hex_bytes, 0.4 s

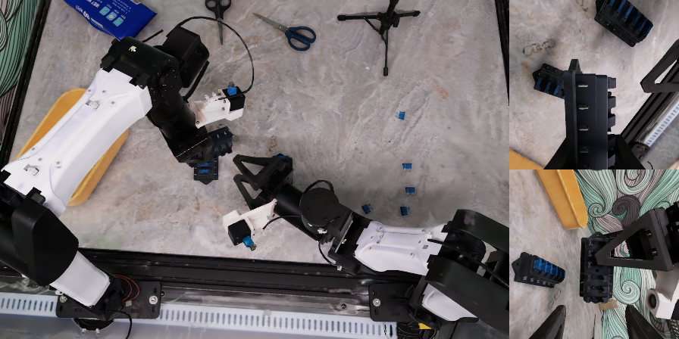R -46 705 225, -80 13 59, 7 -95 30, 53. L -122 698 263, 19 97 -13, 48 -21 -85, 34. Camera 845, -3 95 31, 100 3 0

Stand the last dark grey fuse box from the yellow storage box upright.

8008008008008008006518048007FD7FD7FB7FDC04
